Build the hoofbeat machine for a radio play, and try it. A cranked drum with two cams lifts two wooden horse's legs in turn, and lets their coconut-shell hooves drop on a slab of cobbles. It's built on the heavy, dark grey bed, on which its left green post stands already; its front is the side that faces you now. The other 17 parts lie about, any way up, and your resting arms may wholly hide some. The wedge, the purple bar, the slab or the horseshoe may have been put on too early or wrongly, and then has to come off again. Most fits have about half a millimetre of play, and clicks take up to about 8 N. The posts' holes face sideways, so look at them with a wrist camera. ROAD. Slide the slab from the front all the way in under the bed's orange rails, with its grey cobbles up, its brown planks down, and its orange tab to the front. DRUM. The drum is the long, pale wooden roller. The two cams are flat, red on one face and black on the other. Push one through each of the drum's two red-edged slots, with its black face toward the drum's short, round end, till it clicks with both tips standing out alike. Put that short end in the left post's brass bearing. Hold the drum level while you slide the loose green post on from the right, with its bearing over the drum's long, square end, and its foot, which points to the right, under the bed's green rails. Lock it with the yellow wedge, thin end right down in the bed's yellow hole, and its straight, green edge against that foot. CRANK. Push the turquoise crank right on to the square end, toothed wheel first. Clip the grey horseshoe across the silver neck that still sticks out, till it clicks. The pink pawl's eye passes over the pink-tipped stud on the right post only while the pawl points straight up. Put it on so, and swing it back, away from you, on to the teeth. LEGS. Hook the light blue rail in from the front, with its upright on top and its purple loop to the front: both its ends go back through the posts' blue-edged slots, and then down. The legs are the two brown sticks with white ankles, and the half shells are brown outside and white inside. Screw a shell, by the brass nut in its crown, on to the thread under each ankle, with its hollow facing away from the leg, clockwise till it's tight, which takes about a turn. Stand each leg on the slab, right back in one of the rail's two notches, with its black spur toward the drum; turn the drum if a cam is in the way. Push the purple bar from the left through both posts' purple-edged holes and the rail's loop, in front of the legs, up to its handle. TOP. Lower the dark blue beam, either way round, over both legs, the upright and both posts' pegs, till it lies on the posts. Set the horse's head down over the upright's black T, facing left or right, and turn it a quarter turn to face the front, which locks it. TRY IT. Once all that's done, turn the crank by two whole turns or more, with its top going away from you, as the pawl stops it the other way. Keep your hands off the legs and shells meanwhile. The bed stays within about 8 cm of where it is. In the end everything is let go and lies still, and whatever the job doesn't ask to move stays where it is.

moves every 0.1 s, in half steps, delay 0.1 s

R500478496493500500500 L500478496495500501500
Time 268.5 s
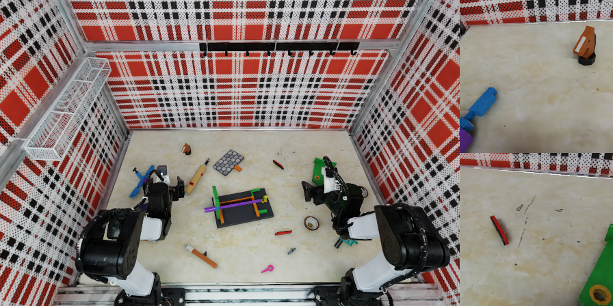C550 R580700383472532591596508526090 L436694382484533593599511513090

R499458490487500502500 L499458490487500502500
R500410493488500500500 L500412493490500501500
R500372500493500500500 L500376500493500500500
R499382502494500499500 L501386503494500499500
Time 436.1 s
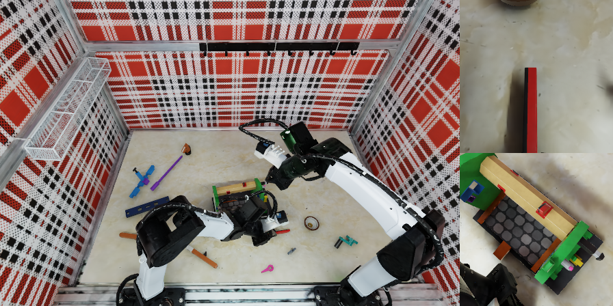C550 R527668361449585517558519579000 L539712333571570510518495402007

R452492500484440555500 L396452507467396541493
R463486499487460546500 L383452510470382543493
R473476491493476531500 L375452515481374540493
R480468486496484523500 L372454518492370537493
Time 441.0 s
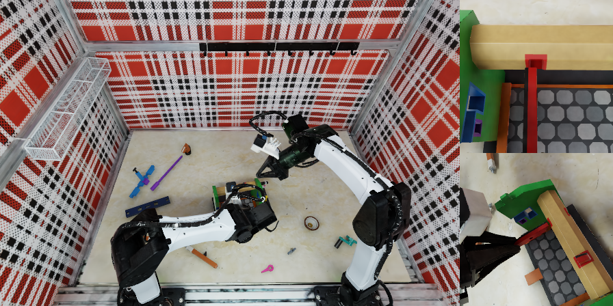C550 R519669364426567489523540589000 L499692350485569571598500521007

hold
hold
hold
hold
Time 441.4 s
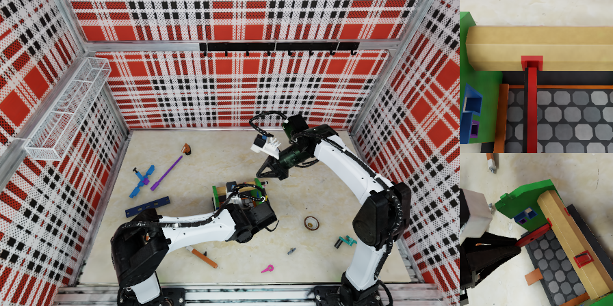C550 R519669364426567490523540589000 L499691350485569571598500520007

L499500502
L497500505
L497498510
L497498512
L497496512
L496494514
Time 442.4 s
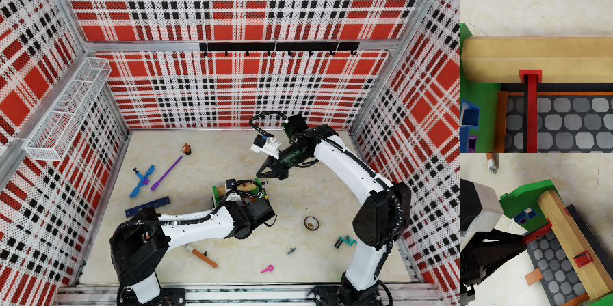C550 R519669364426567490523540589000 L499692352486570570598500519007

L499492506
L499492506
L499492506
L499492506
L499492506
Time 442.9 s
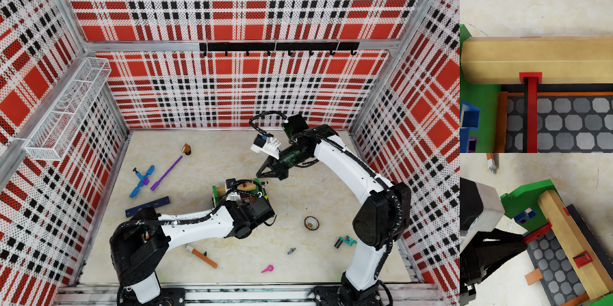C550 R519669364426567489523540589000 L499692353486570570598500519007

L499492506
L500492504
L500492504
L499494502
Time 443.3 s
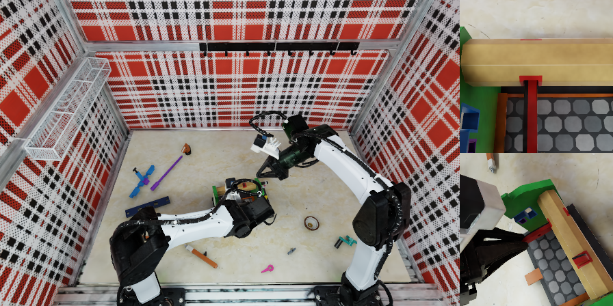C550 R519669364426567489523540589000 L499691353486570570598500520007

hold
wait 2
L498494508504500500493
L494488518506498501493
L490488524509496501493
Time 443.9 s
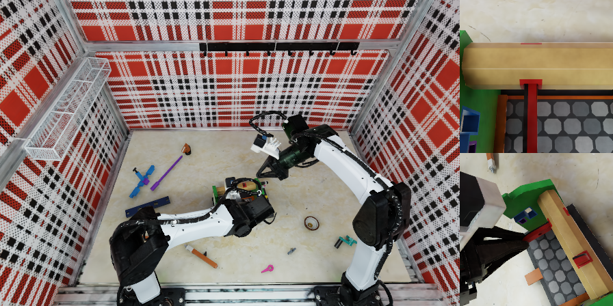C550 R519669364426567489523540589000 L499691354486570570598500520007

L488486532509494501493
L489492535506496501493
L489496542
L490498550504498500493
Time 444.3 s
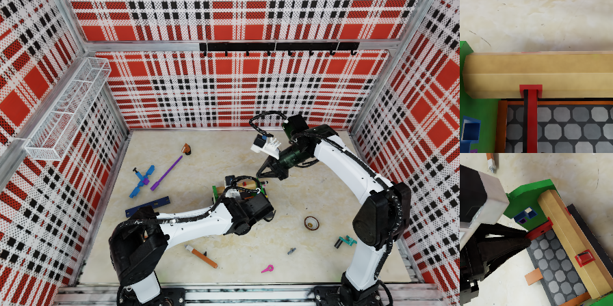C550 R519669364426567489523540589000 L498690355486570570598500520007

L491500551
L492500542506498501493
L494500534506498501493
L496498527508496502493
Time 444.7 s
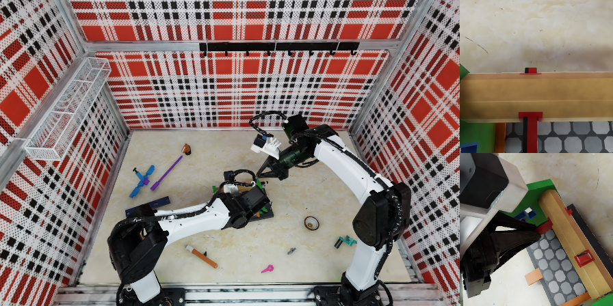C550 R519669364426567489523540589000 L497690359488571569598499518007

L495498525508496502493
L496498523509494501493
L496498523509494501493
L496498523509494501493
L496498523509494501493
L496498523504494500493
L496498523503496499493
L496498523500496500493
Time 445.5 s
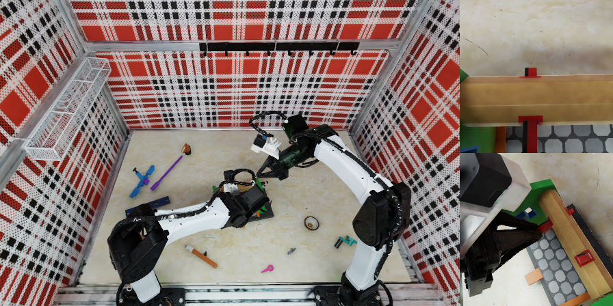C550 R519669364426567489523540589000 L497691360487571569598499519007

L496498514498498499493
L497498510496498500493
L499498506494498499493
L500498504
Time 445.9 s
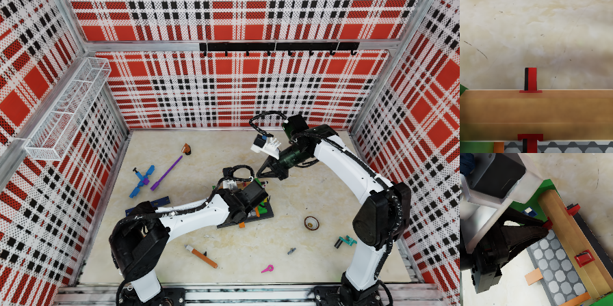C550 R519669364426567489523540589000 L497691362487573567598499520007

hold
hold
hold
hold
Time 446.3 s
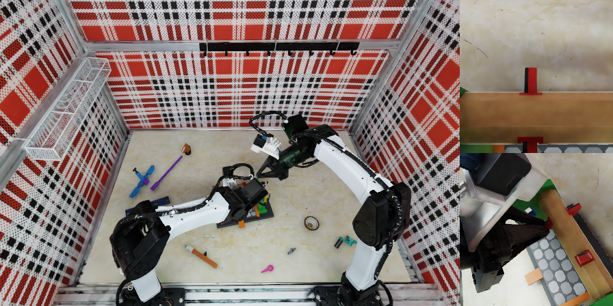C550 R519669364426567489523540589000 L497690362487574566598499520007

L501500498
L503502495501502498493
L503502495501502498514
L503502495501502498514
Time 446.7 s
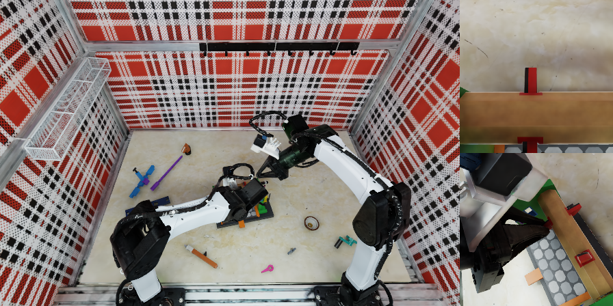C550 R519669364426567489523540589000 L497690362487574566598499520008

L503502495501502498512
L508504491
L512506488497504498500
L510506487
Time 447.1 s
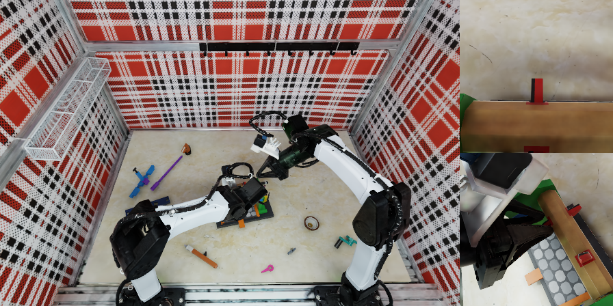C550 R519669364426567489523540589000 L496690363485572567598500522020

L506490471
L504474454495500501500
L507464448496500500500
L506458455496500500500
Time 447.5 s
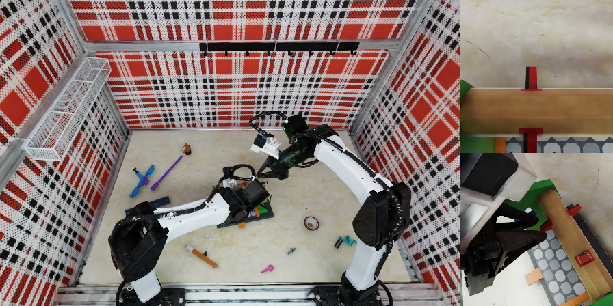C550 R519669364426567489523540589000 L498688358488573567598499519020

L499468474
L492480486
L491492492
L492496493
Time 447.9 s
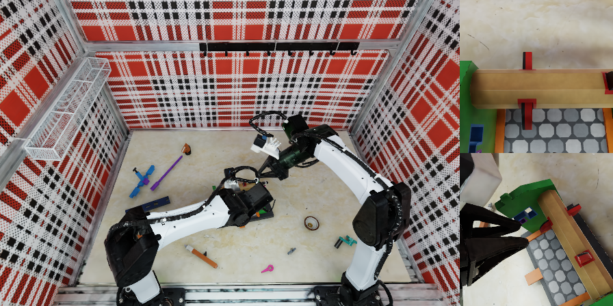C550 R519669364426567489523540589000 L499684356489573567598498519020

L496494495
L498494496
L499496497
hold
